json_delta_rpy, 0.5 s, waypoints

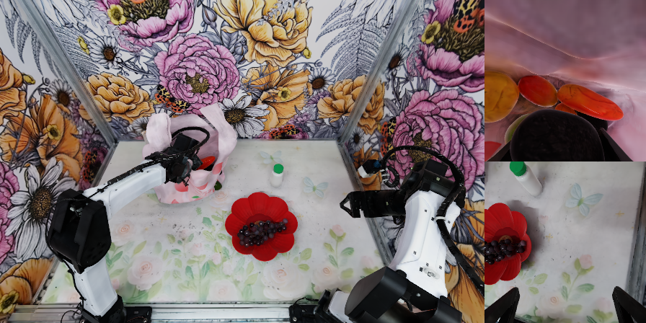R 258 -403 223, 47 24 -85, 17 -97 -18, 94. L 472 143 134, 64 9 -76, 55 -75 37, 70. Camera -63 -60 797, 64 -1 -76, -1 -100 0

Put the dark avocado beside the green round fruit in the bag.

{"right": {"position": {"x": -0.1, "y": 1.0, "z": 0.5}, "rotation": {"roll": -0.4, "pitch": 0.0, "yaw": 0.1}}, "left": {"position": {"x": 17.6, "y": 11.0, "z": -50.5}, "rotation": {"roll": -0.7, "pitch": -4.2, "yaw": 10.4}, "grip": 0.68}}
